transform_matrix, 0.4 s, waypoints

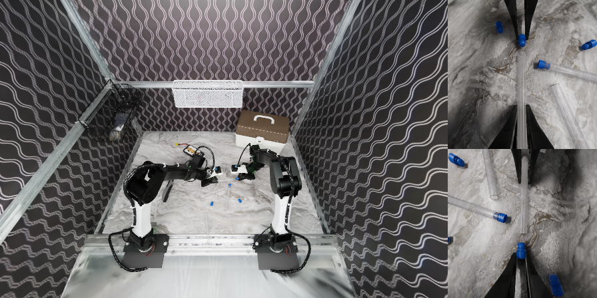R 347 -156 21, -8 55 -83, 99 15 0, 14. L 330 -11 15, 8 -70 -71, -99 -11 0, 13. Camera -135 -57 891, 63 0 -78, 0 -100 0
right matrix: -0.121 0.989 -0.084 0.347 0.821 0.147 0.551 -0.156 0.558 -0.003 -0.830 0.021; gripper: 0.014
left matrix: 0.076 -0.994 0.081 0.330 -0.701 -0.111 -0.704 -0.011 0.709 -0.004 -0.705 0.015; gripper: 0.013

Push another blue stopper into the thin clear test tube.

right matrix: -0.124 0.989 -0.079 0.347 0.822 0.147 0.551 -0.146 0.556 0.003 -0.831 0.017; gripper: 0.000
left gripper: 0.000
